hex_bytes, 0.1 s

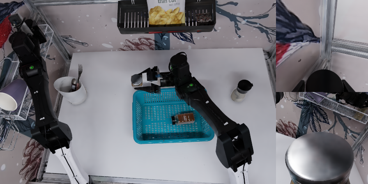R -80 771 429, -99 12 2, -2 -34 94, 43. L -520 646 653, -33 4 94, 94 -3 33, 46. Camera 1057, -9 89 44, 99 10 0

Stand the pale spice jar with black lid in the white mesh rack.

800800800800800800FFF8178067FE8008148004A5
